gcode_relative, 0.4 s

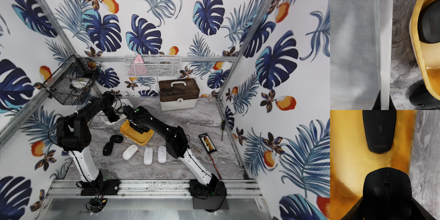R 352 89 101, 31 0 -95, 84 -48 27, 61. L 419 311 85, 14 2 -99, -79 -60 -12, 3. Camera -56 -62 796, 63 0 -78, 0 -100 0

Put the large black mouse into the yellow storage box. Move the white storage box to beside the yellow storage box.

T1 G91 G1 X0.9 Y1.2 Z-6.7 A1.1 B-0.9 C-0.1 S20.2
T2 G91 G1 X0.9 Y-0.1 Z-9.2 A0.0 B-0.2 C-0.5 S0.0
